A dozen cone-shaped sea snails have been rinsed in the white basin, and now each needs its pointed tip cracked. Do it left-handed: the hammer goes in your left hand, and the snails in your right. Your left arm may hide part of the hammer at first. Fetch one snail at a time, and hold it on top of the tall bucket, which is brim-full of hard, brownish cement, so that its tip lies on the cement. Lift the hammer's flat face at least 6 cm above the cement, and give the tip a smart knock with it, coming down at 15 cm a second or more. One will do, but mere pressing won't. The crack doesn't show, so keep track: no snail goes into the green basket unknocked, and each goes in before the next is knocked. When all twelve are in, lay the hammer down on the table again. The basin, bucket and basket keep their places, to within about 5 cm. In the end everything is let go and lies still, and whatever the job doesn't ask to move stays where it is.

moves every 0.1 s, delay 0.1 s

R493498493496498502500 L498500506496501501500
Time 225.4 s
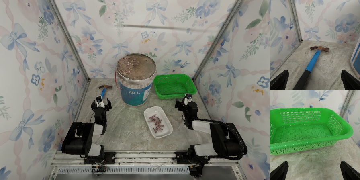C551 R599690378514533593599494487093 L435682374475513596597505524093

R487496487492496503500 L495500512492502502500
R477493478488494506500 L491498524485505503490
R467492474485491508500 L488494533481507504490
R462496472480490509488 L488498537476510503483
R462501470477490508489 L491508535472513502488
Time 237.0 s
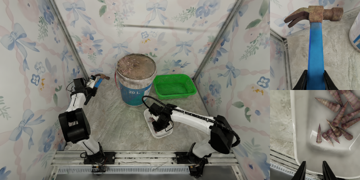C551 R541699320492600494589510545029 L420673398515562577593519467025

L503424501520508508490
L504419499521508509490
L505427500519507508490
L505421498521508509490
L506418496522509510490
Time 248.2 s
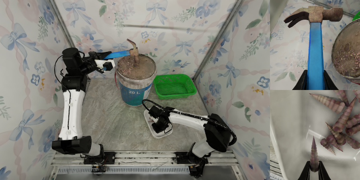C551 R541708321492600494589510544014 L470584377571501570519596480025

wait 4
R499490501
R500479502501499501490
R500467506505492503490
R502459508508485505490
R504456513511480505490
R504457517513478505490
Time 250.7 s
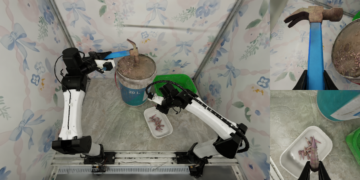C551 R538661345469590532541482589014 L470584377571501570519596479025

R498480518513486495490
R497476521515486495490 L503506504
R497475522516484493490 L507511509
R497481519513487494490 L506512509
R497478520514487494490 L509521517
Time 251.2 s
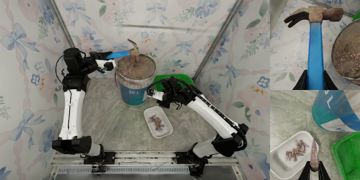C551 R537650352466584542524464590014 L472586378572501570519596479025

R497478520515487493490 L512527523
R497479520514488494490 L513526524
R496474522516487493490 L512525524
R495470525519485492490 L509520523504497501490
R493465530521484490490 L508514518505497501490
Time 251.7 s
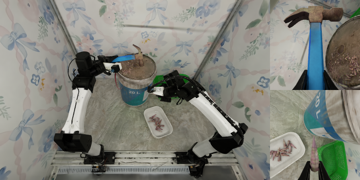C551 R536641357463579550510450586014 L477596385572504570519595475025

R494465531523484489490 L508510515506498500490
R496477523517488491490 L504504510506499500490
R496479524517489490490 L502502508505499500490
R494475529519488490490 L502501506505500500490
R494479526516491492490 L502500504505500500490
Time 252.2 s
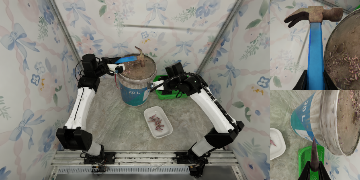C551 R534628367460569561488431571014 L480600390570504571518595476025

R494478529517491491490 L503500503504500500490
R492476533519490489490 L502501503504500500490
R493480529516493492490 L501500503504500500490
R494484533518493490490 L500501503503500500490
R493485537519492488490 L500500502503500500490
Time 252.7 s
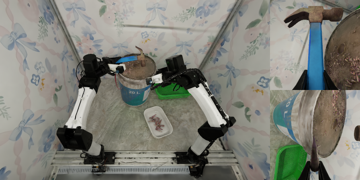C551 R532620375459562567475422557014 L480601390570504571518596477025

R491486549524492487490 L500500502503500500490
R490490554525492487490 L500500502503500500490
R492497541520494489490 L500500502503500500490
R492505534515496492490
R493512528512498495490
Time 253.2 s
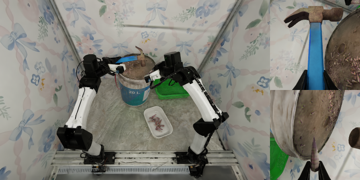C551 R530618388460553575459417537014 L480601390570503571519596478025

R494515526510499497490
R496510522509500498490
R499497518511501501490
R500498514509501500490
R501500512507501500490
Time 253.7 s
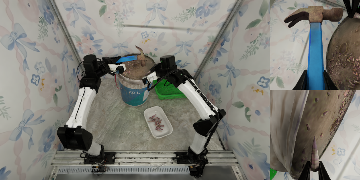C551 R528626395461550577454417531014 L480600391570501572519596480025

R501503511506501499490
R502504510505501499490
R502507508503501499490
R502510506502502498490
R503511505
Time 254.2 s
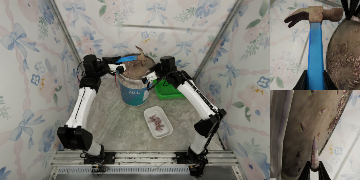C551 R527625397460546579455415526014 L480601391570501572519596480025

R503511504
R503511504500502497490
R503511504500502497490
R503511504500502497490
R503511504500502497490
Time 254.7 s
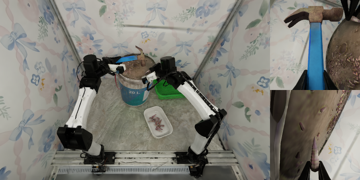C551 R527625397459544580456414525014 L480601391570501572519596480025

R503511503499501497490
R503511502498501497490
R502511502497501497490
R502511501497501497490
R502511501497501498490
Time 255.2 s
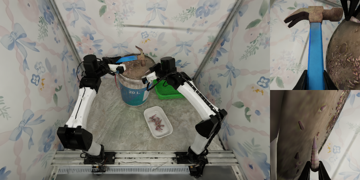C551 R527625398460543581456414524014 L480601391570501572518596480025

R502510501497501498490
R502510501497501498490
R502510501497501498490
R502510501497501498490
R502510501497501498490
R502509501498501498490
R501508501
R501508501
R501508501
R501508501
R501508501
R501508501
R501508501
R501507501
R501507501
R501507501
R501507501
R501507501 L503499499
R501507501 L506498499
R501507501 L507497499
R501507501 L508496500
R501507501 L507494500
R501507501 L506493501
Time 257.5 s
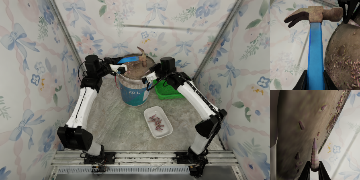C551 R527625398460543581456414524014 L483601390571503571518596478025

R501507501 L503492501
R501507501 L501491501
R501507501 L499490501
R501507501 L499490501
R501507501 L500490501503500500490
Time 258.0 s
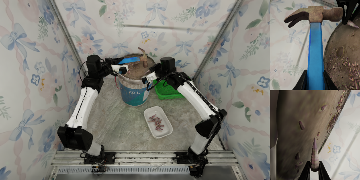C551 R527625398460543581456414524014 L484602390570504571518596477025

R501507501 L500490501
R501507501 L500493500
R501507501 L500496499
R501507501
R501507501
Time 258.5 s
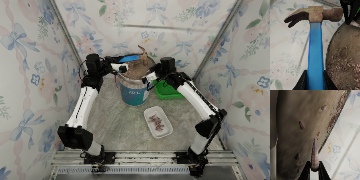C551 R527625398460543581456414524014 L484600390570502571518596480025

R501507501
R501507501
R501507501
R501507501 L500499500
R501507501 L499499500
R501507501 L499513500506500506490
R501507501 L500528500512500512490
R501507501 L501542499517500517490
R501507500 L500548497520500519490
R501507500 L499539495524500520490
R501507500 L499529493528501520490
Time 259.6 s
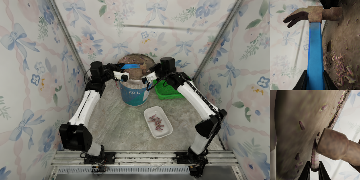C551 R527625398460543581456414524014 L484614391570504571504599491025

R501507500 L499517497514500514490
R501507500 L500506503498499505490
R501506500 L500496506486499498490
R501507500 L499498506486499497490
R501507500 L496490504485499493490
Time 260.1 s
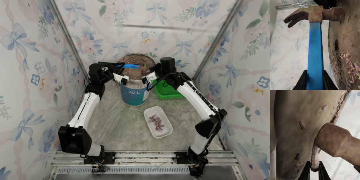C551 R527625398460543581456414524014 L484609390571497570496600508025

R501506500 L493488502484499490490
R501507500 L493485502483499489490
R501506500 L493488502484499489490
R501494500 L491491502481499486490
R501482500 L490494503477500483490
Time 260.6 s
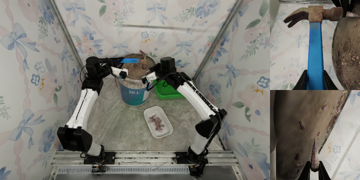C551 R527625398461543581455414524014 L483599389571497571506600497025

R501482500 L492500504480500486490
R501484498 L495505503485500490490
R500484496502498502490 L497509502489500494490
R500483496502498503490 L499510502491500497490
R500483496503498503490 L498509502493500498490
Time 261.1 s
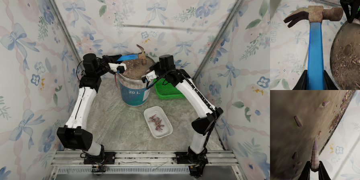C551 R528626399464548580452417528014 L481597390571499571517597485025

R499483496503498503490 L498508502494500498490
R498484496503498503490 L498505502496500499490
R498484496503498503490 L498503501
R497485497503498504490
R495485498504498504490
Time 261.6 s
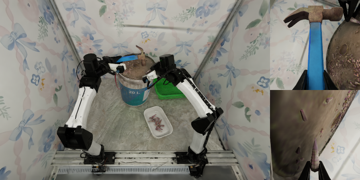C551 R529625398465550579451418530014 L481600390570502571518596479025

R495485498504498504490 L501498499
R496485499504498504490 L501498499
R496485499504499504490 L501498500
R496486499504499504490 L501498500
R496486499504499504490
R498486500504499503490
R498486500504500503490
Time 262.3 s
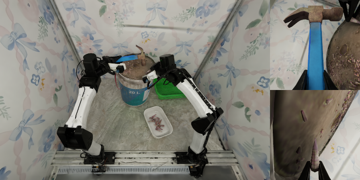C551 R529625398464549579451418529014 L481599390570502571518596480025

R499487500504500503490
R500489500503500502490
R501492500
R501496499
hold
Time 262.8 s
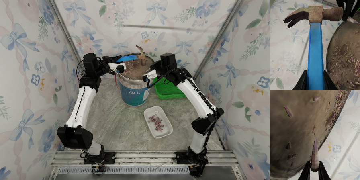C551 R528622398463546581453416526014 L481599390570502571518596479025

hold
R500502500
R500503500
R500503500
R500503501
R500503500
R500503500
R500503501
R500503501
R505498499499501500490
R510493497
R524489497498504500490
R536486496497507499490
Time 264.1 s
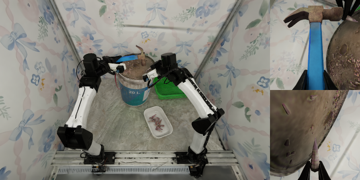C551 R529621398463546581453416526014 L481599390570502571518596480025

R545486496496508499490
R548492494494509498490
R548499493492509498490
R546506493490509498490
R542518495490508498490
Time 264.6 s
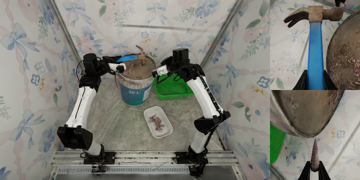C551 R547615399473548583456417534014 L481599390570502571518596480025

R539526497490508499490
R537533498489508499490
R530538503490507499490
R523541508491506500490
R519544510492505500490
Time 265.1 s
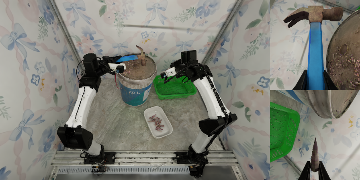C551 R564624399484558580459422548014 L481599390570502571518596480025

R515541514493504501490
R514538516494504501490
R512537518495504502490
R510543521494503502490
R510551523492503501490
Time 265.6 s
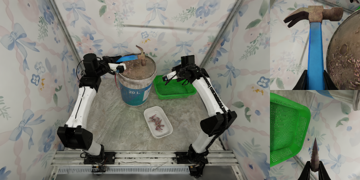C551 R571638403490564576463427557014 L481599390570502571518596480025

R510555526491503501490
R510557526490503501490
R510557525490503501490
R510556524490503501490
R510556523490503501490
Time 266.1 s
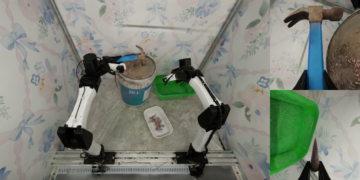C551 R576653411493570571466431564014 L481599390570502571518596480025

R510556523490504501490
R510555523490504501490
R510551524491503502490
R511548524492503502490
R512546523492503502490
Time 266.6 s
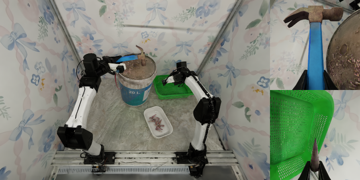C551 R581673420496578563470439573014 L481599390570502571518596480025

R511548521492503502490
R510551519491503502490
R510554517490503502490
R509556515490503502490
R509558513489502502490
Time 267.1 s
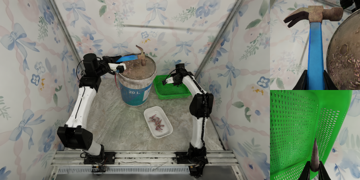C551 R586686428498581559473443578014 L481599390570502571518596480025

R509559509488502502490
R507560507489502502490
R506562502490502502490
R504564499490501502490
R502555499493501502490
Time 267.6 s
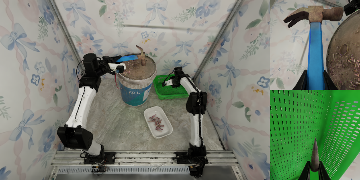C551 R590703434498585553477448582014 L481599390570502571518596480025

R501549497494500502490
R500538495494500501517
R499530495495500501517
R499528494494500501515
R499528493494500501500
